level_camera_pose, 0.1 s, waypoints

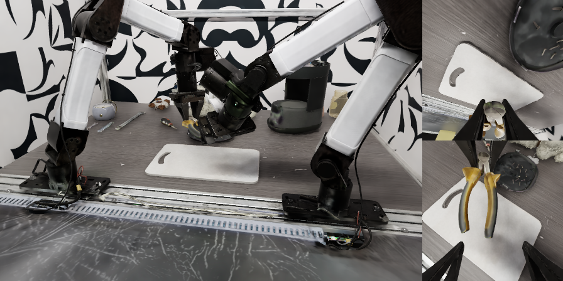R 24 292 715, -24 74 63, 89 -9 45, 88. L -60 295 845, 9 99 -15, 89 -1 45, 24. Camera 393, 0 39 92, 100 0 0
R506573429476574563589491545088 L485574461509599485589499545024

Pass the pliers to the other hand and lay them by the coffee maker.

R501566432466566568590500544089 L485573461509598485590498544001
